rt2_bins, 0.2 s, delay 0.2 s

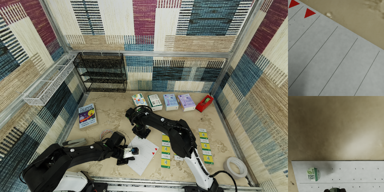R 288 32 41, -2 -3 -100, -55 -83 3, 12. L 159 83 16, 0 -66 -75, -100 0 -1, 0. Camera -102 -1 834, 69 3 -72, 3 -100 -1

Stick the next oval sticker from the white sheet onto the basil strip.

0 130 106 130 129 128 146 235 128 128 128 128 128 128 255
